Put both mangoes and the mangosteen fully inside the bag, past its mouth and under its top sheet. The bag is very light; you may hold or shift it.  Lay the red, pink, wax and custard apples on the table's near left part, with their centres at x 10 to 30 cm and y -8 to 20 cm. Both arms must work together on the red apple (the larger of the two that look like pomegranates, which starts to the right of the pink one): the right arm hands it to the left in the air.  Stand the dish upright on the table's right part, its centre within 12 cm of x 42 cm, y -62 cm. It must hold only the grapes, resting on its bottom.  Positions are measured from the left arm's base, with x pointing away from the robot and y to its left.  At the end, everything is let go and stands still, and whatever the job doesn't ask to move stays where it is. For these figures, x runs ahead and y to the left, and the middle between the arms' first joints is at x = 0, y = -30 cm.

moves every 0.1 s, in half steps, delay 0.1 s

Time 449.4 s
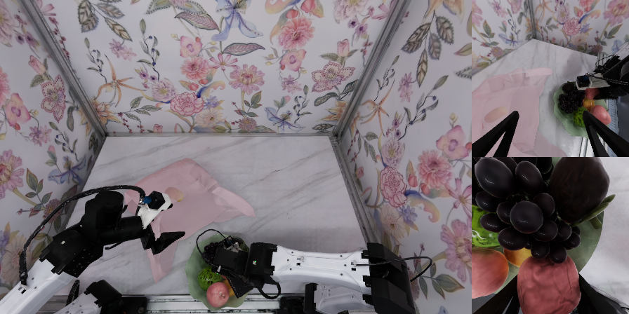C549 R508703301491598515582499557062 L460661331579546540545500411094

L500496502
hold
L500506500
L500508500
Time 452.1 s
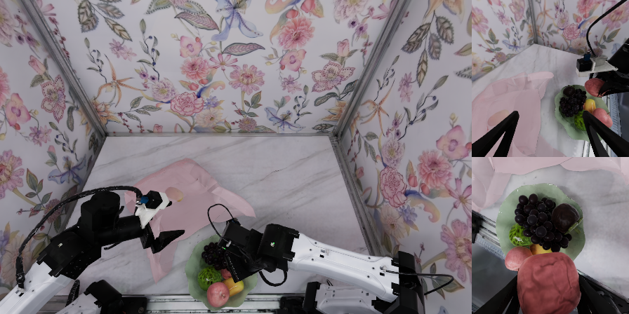C549 R506685306473595512586519548062 L460659331580543542546502411094

R450466526471502551500
R435464534475500555500
R426462539476498559500
R424464541476498561500
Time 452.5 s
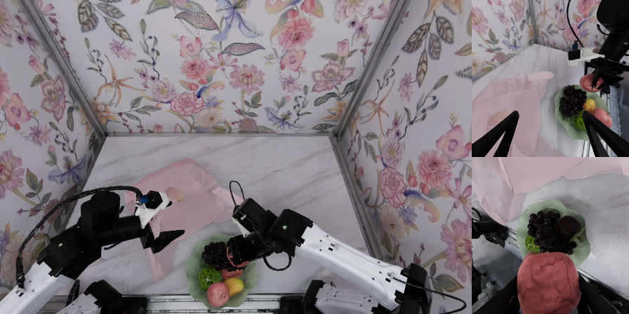C549 R504681313454589503583541537062 L460659331580543542546502411094

R424464543478498562500
R424462543478500564500
R426464541478500564500
R428466541476502563500
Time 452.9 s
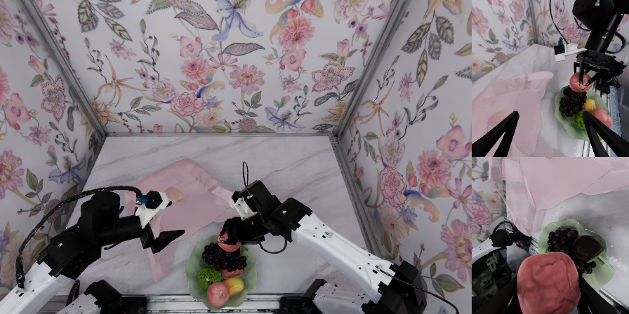C549 R496677323433575498572565526062 L460659331580543542546502411094

R430462543476502563500
R434460542478502560500
R446462529483500550500
R455462522486498545500
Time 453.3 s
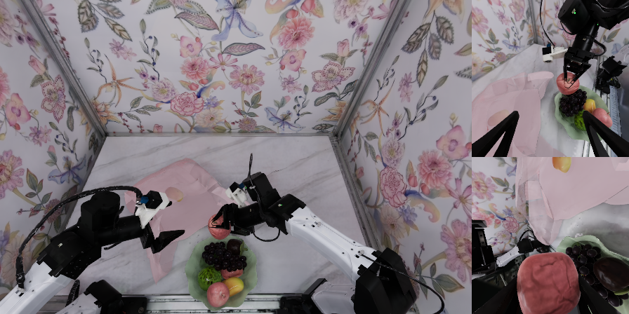C549 R489675331417556496555582514062 L460659331580543542546502411094

R461466519489498541500
R465470518489498537500
R470478514490498533500
R475478509492496527500
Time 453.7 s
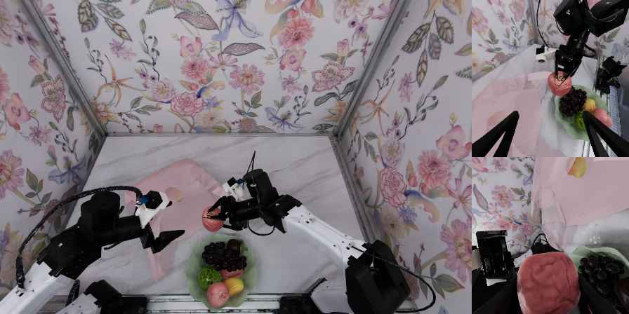C549 R485672336410543496543590507062 L460659331580543542546502411094

R479480507495496526500
R481480508495496524500
R483484508495496524500
R483486508495496522500
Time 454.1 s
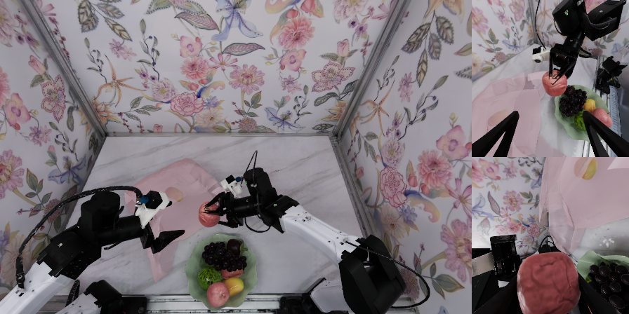C549 R483670339406535497535594503062 L460659331580543542546502411094

R488490500496494518500
R491490495498494514500
R495492493500492512500
R497496492501492510500
